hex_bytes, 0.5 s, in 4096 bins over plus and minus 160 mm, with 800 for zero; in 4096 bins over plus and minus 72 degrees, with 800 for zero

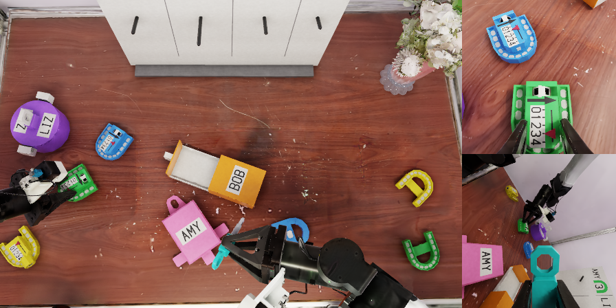R 4 642 1, -96 20 20, -9 -89 44, 22. L -355 817 129, 57 72 38, 55 1 -84, 33. Camera 859, 1 97 24, 100 -1 0

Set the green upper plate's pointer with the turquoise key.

800800800800800800FFF7FB8028058017FC7F7FFF
